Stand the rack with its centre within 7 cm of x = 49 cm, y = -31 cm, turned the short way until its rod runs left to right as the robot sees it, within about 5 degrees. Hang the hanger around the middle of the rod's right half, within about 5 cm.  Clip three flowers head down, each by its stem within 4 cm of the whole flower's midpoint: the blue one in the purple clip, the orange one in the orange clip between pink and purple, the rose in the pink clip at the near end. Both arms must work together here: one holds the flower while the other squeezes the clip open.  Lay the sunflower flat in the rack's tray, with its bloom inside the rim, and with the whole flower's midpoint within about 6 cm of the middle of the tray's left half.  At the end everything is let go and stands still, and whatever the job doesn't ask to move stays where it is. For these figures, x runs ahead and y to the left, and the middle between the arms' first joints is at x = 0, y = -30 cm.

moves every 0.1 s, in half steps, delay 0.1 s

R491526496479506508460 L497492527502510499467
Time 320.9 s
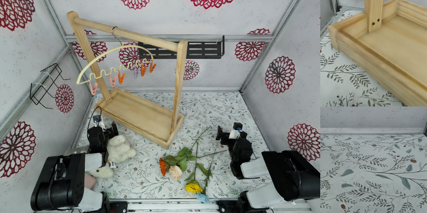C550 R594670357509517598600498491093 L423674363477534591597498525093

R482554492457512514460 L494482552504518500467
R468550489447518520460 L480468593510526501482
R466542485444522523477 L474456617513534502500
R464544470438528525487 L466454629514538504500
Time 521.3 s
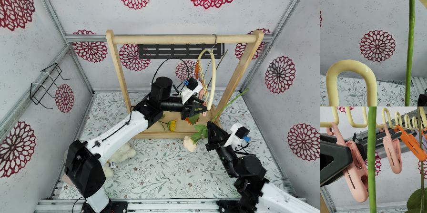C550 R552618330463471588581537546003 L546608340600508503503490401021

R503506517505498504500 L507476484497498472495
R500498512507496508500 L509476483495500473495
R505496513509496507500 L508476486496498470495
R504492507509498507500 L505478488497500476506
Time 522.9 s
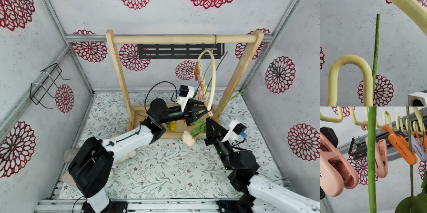C550 R553622336463467587579538548003 L548604338597476507503485401020

L500496500
hold
hold
hold
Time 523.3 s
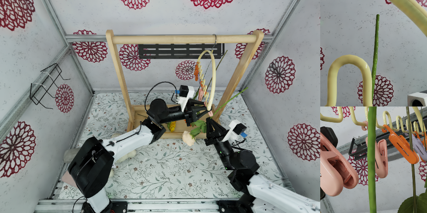C550 R553622336463467587579538548003 L548604338597475507503485401020

hold
hold
hold
hold
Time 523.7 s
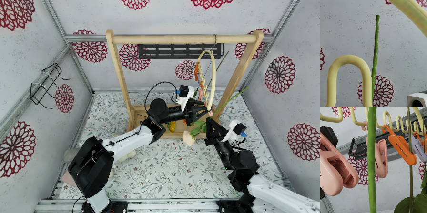C550 R553622336463467587579538548003 L548604338597475507504485401020

hold
hold
hold
hold
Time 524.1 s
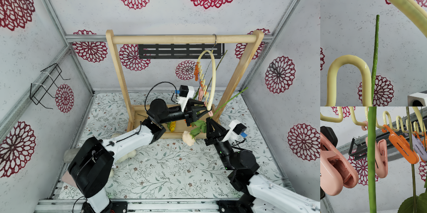C550 R553622336463467587579538548003 L548604338597475507504485401020

hold
hold
hold
hold
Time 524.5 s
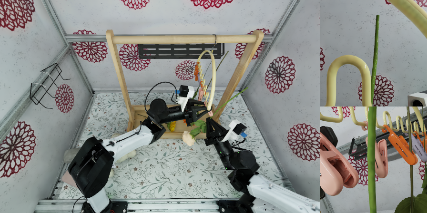C550 R553622336463467587579538548003 L548604338597475507504485401019

hold
hold
hold
hold
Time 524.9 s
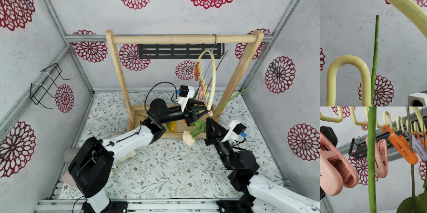C550 R553622336463467587579538548003 L548604338597475507504486401019

hold
hold
hold
hold
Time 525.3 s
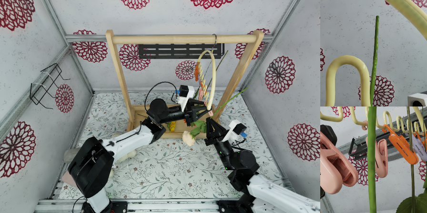C550 R553622336463467587579538548003 L548604338597475507504486401019

hold
hold
hold
hold
